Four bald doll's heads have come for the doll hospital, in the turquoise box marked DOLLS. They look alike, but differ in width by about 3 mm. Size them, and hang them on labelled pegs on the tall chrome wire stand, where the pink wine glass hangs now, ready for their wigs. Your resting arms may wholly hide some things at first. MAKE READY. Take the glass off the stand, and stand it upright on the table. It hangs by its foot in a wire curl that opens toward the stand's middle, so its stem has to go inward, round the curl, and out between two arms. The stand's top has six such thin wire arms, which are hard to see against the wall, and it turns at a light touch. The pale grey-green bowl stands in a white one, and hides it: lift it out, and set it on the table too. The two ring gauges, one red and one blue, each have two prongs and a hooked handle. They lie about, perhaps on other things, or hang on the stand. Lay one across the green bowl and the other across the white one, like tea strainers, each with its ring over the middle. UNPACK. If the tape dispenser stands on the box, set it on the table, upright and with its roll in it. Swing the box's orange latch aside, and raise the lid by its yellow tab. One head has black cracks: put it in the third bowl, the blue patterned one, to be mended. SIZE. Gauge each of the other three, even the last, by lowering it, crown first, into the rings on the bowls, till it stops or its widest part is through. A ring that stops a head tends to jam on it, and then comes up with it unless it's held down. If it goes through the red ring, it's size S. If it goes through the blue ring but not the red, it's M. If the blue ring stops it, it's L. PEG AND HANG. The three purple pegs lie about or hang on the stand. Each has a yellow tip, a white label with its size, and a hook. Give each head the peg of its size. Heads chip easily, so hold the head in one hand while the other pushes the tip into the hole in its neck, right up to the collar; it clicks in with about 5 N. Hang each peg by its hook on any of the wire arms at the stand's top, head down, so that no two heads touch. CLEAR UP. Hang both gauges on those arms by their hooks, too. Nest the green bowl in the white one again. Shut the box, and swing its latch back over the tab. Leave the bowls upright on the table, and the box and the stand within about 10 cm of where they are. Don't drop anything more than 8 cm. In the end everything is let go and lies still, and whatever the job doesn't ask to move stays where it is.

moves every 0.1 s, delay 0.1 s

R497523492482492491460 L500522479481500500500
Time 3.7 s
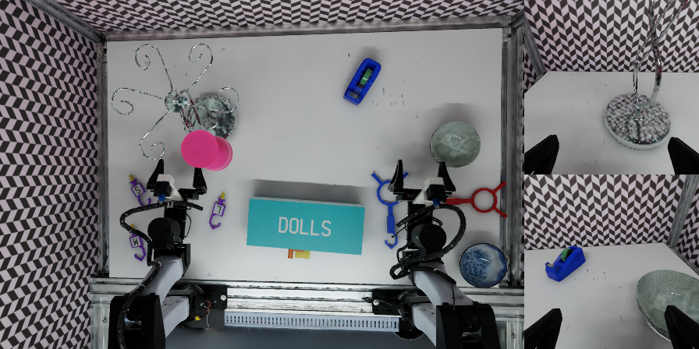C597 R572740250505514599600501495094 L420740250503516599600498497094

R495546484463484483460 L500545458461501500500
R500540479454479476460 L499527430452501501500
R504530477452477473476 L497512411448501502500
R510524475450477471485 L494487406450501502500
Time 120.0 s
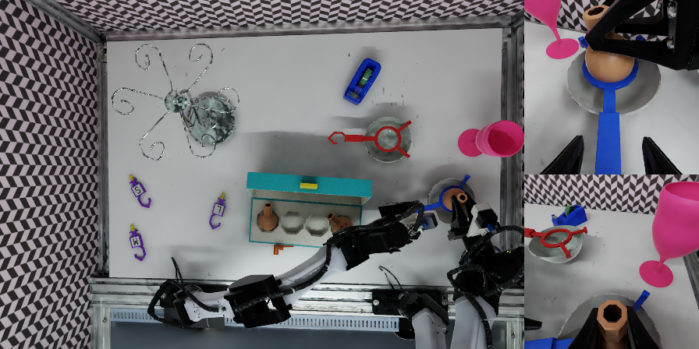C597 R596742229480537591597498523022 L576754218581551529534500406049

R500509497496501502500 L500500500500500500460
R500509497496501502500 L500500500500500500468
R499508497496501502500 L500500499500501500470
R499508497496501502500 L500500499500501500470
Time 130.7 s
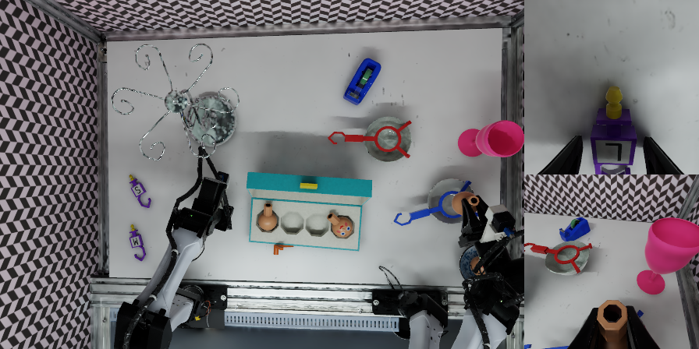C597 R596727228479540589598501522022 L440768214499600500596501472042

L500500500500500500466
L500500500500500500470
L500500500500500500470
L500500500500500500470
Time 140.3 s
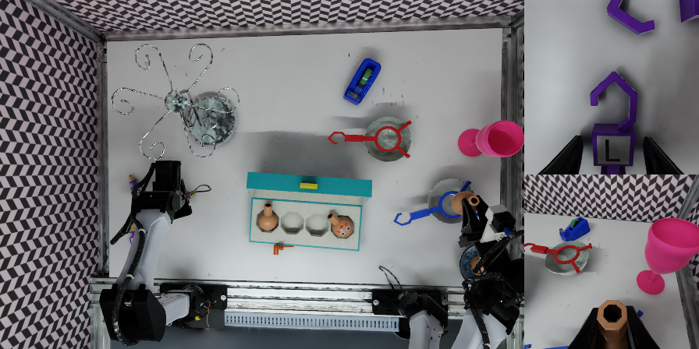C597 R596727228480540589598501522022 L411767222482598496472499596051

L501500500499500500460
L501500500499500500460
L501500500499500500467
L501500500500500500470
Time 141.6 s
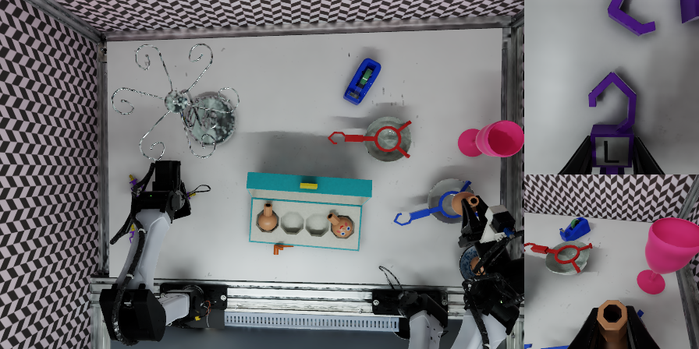C597 R595727228479541589597501522022 L411767222482598495472500596031

R441497478487484498500 L516453514520520501490
R431489479489481498500 L527448514531530501490
R428487479489480498500 L535449513536536501490
R424481484495477502500 L538453509537539501490
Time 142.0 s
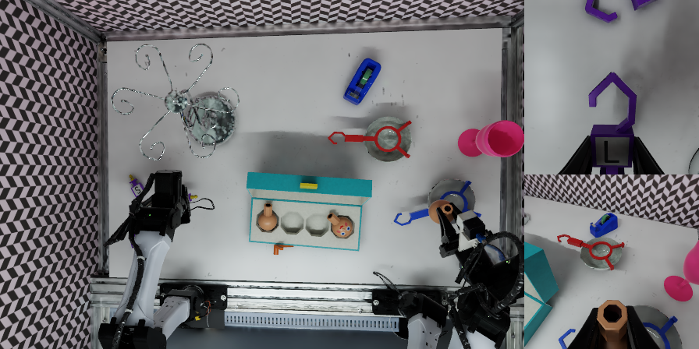C597 R576721223465546582592498540022 L417754223482597515493483598031

R423476489500475505500 L540453510538540500490
R421474492505471511500 L543451511539540499490
R419471495508469516500 L546449510540541499490
R419468496512466519500 L549446509541542499490
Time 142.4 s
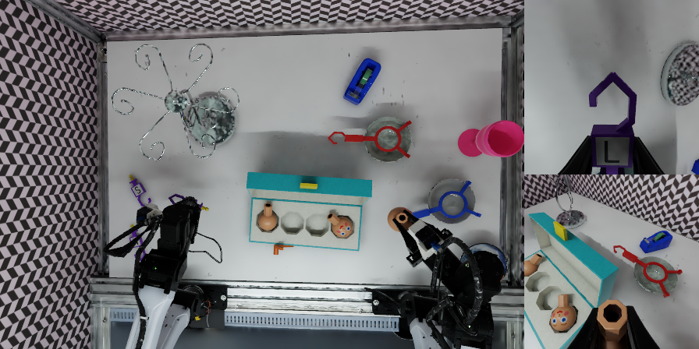C597 R547712219436541565571499570022 L429742220498584554534449579031

R417467495513464522500 L550443507543543499490
R418474493512463522500 L551440505544544498490
R419476490512462522500 L552437503545544498490
R424478488511464520500 L552434500547545498490
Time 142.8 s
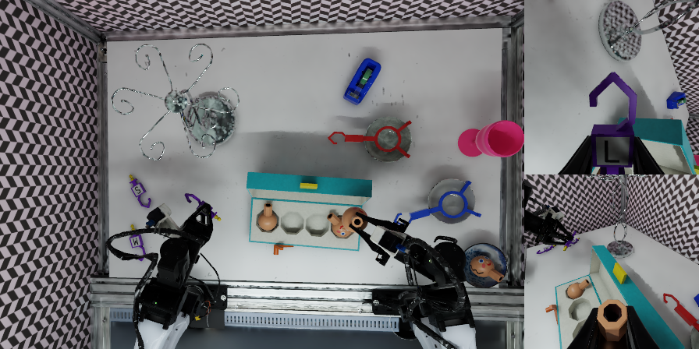C597 R524706218412523542544503590022 L440732220521564574556430545031

R430478486511466519500 L553431497548545498490
R442482488509472516500 L552429493550546498490
R451484491508477514500 L549427490551545498490
R464484494507483511500 L546427487552544498490
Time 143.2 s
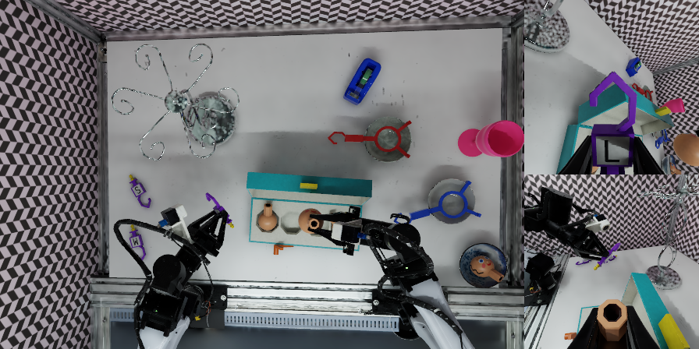C597 R502707215401508512512504599022 L453722219552538576563423495031

R472487496505488508500 L545428483553544499490
R483492497503493504500 L544432482551544500490
R490498498500497501500 L543436480550544501490
R495500498 L543437480548543502490
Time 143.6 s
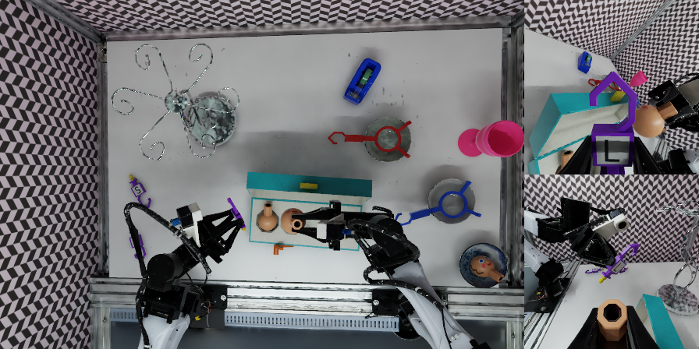C597 R494704215400501501501500600022 L466711218580515559551432448031

R496502498 L544433481548543502490
R496502498 L547427481548543501490
R496502498 L550430480545543501490
R496502498 L547436480542539499490
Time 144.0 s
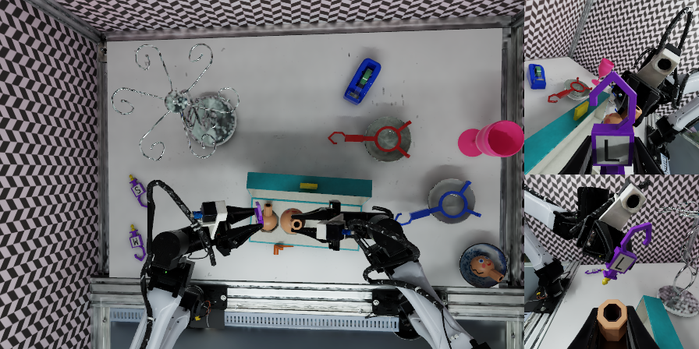C597 R494704215400500501501500600022 L480699219596505526526454415031

R496502498 L542442480539535497490
R496502498 L534456481534529496490
R497502500 L527465483530523494490
R498502501 L516484486520515495490
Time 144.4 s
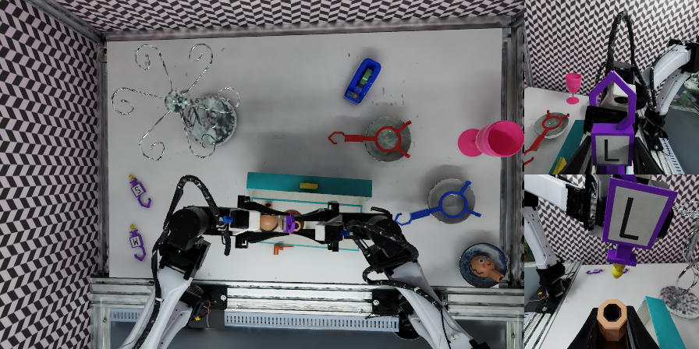C597 R493704214400500500500500600022 L495685218600502495496483402031

R499502502 L508498489512509496490
R500502501 L502497491509506497490
R500501501 L500493491509504496490
L499490491509504496490
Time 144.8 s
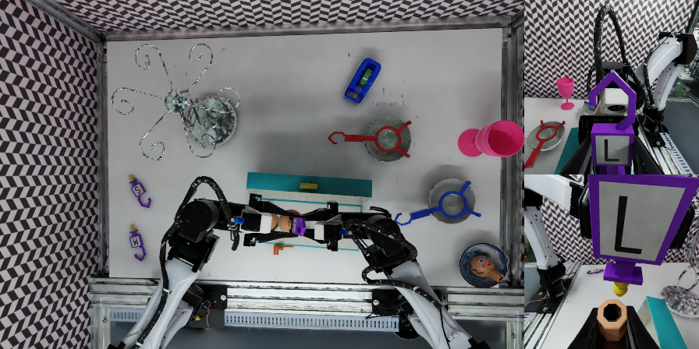C597 R493704214400501500500501600022 L498686217599502488489489401031

L499489491508504496490
L499489491508504497490
L499490491507504497490
L499491492507504497490
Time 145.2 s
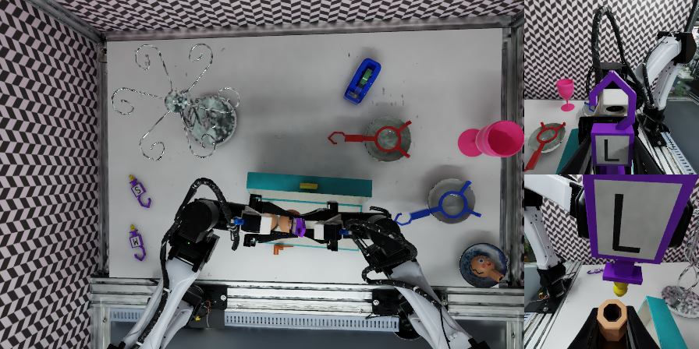C597 R493704214400501500500501600022 L498686217599502487488491401031

L499491493505503497490
L499493495504501498490
L499495497
L499498498
